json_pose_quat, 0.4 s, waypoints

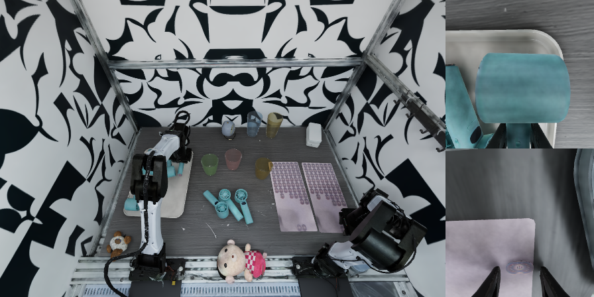R 138 -449 17, -1 1 -100, -100 4 1, 40. L 474 264 44, 22 7 -97, -5 -100 -8, 22. Camera -119 66 887, 62 -1 -78, -1 -100 0
{"right": {"position": [0.138, -0.449, 0.017], "rotation": [0.000, -0.693, 0.721, 0.006], "gripper": 0.040}, "left": {"position": [0.474, 0.264, 0.044], "rotation": [0.038, -0.993, 0.031, -0.108], "gripper": 0.022}}

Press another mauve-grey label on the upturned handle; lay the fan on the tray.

{"right": {"gripper": 0.041}, "left": {"position": [0.478, 0.266, 0.027], "rotation": [0.033, -0.993, 0.031, -0.110], "gripper": 0.010}}
